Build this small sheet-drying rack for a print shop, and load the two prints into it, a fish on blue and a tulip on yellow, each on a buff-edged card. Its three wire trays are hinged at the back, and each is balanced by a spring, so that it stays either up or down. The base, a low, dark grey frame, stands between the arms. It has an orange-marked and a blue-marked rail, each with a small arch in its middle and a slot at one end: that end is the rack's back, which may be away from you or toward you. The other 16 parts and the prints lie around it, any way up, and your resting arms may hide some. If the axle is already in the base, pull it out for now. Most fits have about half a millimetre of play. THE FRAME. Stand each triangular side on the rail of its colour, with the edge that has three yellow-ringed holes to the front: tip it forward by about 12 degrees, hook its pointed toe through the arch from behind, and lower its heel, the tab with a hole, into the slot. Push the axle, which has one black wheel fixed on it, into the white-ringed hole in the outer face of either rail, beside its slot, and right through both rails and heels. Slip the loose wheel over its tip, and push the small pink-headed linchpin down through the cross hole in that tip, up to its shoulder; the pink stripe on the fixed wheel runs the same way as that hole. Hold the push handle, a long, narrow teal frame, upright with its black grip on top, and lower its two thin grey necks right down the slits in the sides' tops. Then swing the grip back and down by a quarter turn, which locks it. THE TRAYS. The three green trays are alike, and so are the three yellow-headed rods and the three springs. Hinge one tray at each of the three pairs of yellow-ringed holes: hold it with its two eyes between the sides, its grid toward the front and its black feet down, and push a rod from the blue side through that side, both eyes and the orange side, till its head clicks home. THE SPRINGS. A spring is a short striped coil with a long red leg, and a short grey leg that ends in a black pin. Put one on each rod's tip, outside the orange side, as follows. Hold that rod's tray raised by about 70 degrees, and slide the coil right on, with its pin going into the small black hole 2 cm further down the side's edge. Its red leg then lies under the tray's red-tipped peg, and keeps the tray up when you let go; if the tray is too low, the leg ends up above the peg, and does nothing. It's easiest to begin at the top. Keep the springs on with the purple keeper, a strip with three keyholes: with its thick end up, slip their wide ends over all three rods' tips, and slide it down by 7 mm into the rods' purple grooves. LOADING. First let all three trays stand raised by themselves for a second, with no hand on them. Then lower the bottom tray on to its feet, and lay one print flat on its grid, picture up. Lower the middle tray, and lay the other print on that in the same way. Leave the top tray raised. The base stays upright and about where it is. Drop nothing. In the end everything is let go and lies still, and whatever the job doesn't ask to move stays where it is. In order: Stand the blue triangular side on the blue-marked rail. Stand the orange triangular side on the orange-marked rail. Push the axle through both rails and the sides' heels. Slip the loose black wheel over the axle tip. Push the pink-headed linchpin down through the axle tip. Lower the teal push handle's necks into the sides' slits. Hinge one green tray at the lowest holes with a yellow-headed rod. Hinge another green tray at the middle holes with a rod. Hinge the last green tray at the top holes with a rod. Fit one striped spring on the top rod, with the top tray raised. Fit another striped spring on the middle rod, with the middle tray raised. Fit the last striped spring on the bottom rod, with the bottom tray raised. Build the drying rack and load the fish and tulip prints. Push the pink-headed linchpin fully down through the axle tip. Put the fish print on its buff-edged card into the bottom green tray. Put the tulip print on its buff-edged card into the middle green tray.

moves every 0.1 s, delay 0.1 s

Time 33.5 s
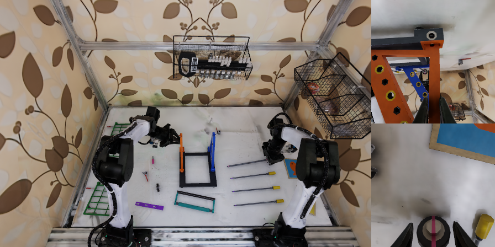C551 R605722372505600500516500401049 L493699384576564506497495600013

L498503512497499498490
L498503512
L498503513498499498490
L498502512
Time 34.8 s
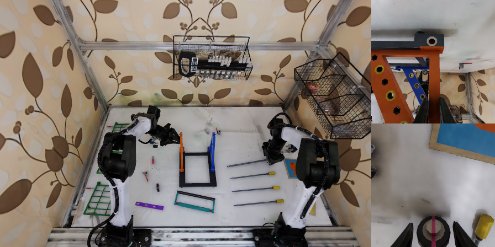C551 R605722372505600500516500401049 L493701386577564502497501600013

hold
hold
R500500500500500500460 L500500501501500500514
R500500500500500500460 L500500501501500500509
R500500500500500500464 L500500501501500500507
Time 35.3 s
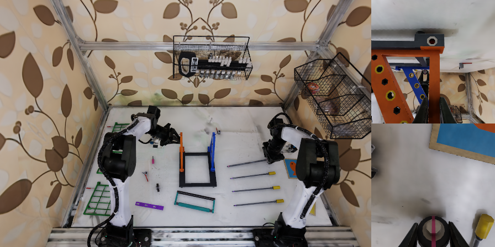C551 R605722372505600500516500401037 L494700385578563501497502600023

R500500500500500500464 L499502502
R500500500500500500464 L498502502502501502500
L498502502502501502500
L498502502502500502500
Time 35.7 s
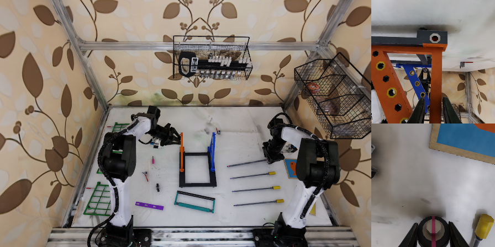C551 R605722372505600500516500401037 L494700385578562501497503600022

L498503501502500502500
L498503501
L498503501
L498502500
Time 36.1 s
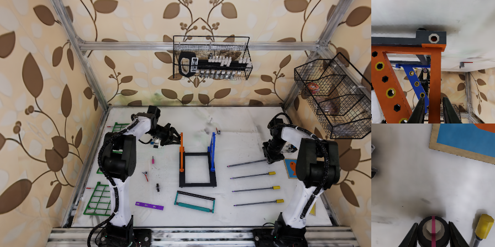C551 R605722372505600500516500401037 L494700385578563501497502600022

L498501500
L499501500
hold
hold
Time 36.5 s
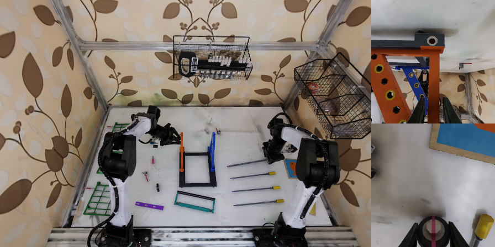C551 R605722372505600500516500401037 L493701386577564501497502600022

hold
hold
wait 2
R499493494497500500490 L493493493498502500500
R498485487494500500490 L487488487496503499500
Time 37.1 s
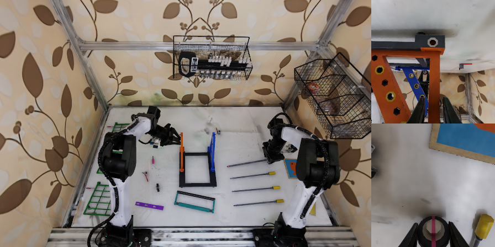C551 R604722371505600499516498401037 L493701385577564501498502600022

R496471485492502501490 L481475479493503496500
R494458488493504502490 L480462474491503492500
R487462509491508502490 L490451458488503488500
R480473522487512504490 L501445444485503484500
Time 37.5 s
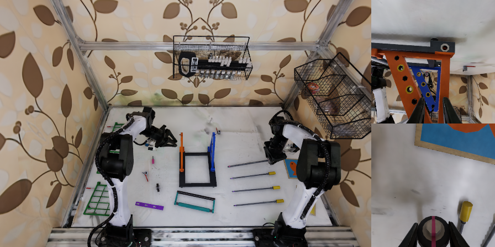C551 R604713370504600493513493401037 L486697380578562495499509600022

R473494535486512504490 L508460431484506492500
R469514534484511504490 L510478426484508501500
R473527525488508503490 L509510438493514519483
R479530521494505502490 L507533451502519533483
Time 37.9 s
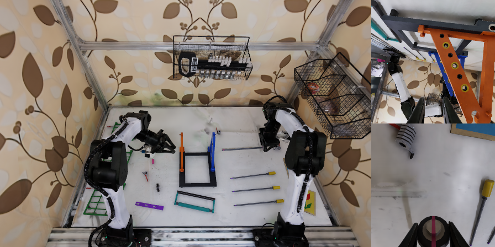C551 R596712386501599486505486401037 L489689360578560483506520598012

R486529509496503502490 L503542467511521540494
R490527504497501501490 L498543478515521542500
R493519502 L494535488519519539500
R494514499497500501490 L492528494521517536500
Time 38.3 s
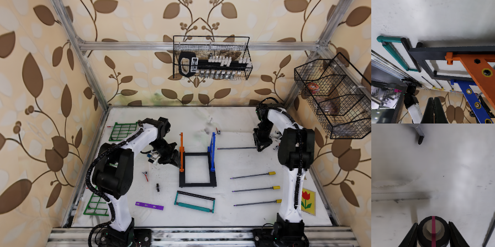C551 R594718388500599484504484401037 L494702350544586475526514595001

R494511497496500501490 L491520498521514532500
R495510497497501501490 L492514501521512528500
R495510497497501501490 L495508505521511524500
R495510497497501500490 L497505507520510521500
